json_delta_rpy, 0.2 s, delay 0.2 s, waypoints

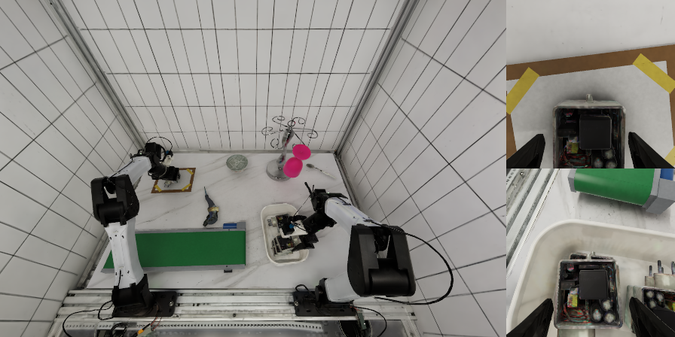R 198 -207 81, -17 61 -77, 96 27 0, 78. L 539 367 32, 36 -3 -93, -9 -100 0, 77. Camera -54 -65 800, 65 0 -76, 0 -100 0

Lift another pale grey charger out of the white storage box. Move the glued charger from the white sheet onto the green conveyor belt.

{"right": {"position": {"x": -1.0, "y": -0.6, "z": -4.2}, "rotation": {"roll": -1.0, "pitch": 0.3, "yaw": 0.3}, "grip": 0.75}, "left": {"position": {"x": 4.1, "y": -1.0, "z": -9.6}, "rotation": {"roll": 0.0, "pitch": 0.1, "yaw": 0.0}, "grip": 0.76}}
